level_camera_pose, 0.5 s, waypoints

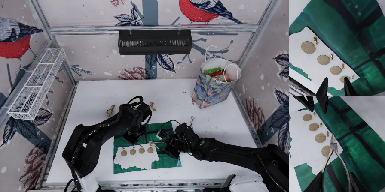R 91 814 343, -64 71 30, 43 1 90, 47. L -56 807 369, -1 100 -2, 55 3 83, 27. Camera 886, -1 77 64, 100 1 0
R523704336436571530543501590047 L486702342499600498555503583027

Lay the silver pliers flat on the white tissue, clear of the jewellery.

R505702324429570508512501599041 L465696339500600499560501580038
